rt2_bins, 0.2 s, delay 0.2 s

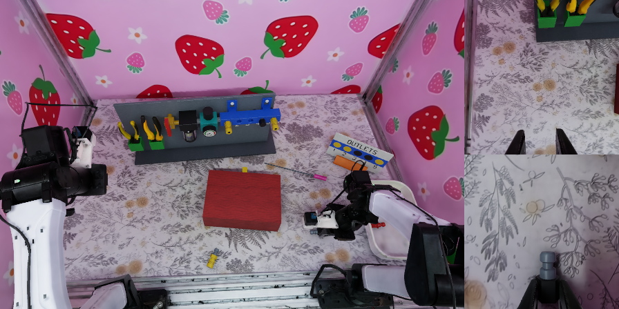R 174 -256 20, 0 38 -93, 100 -2 -1, 20. L 252 344 263, 49 0 -87, -1 -100 -1, 26. Camera -90 42 874, 55 -4 -84, -5 -100 1

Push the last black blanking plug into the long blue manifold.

0 149 132 148 116 131 101 255 128 128 128 128 128 128 181
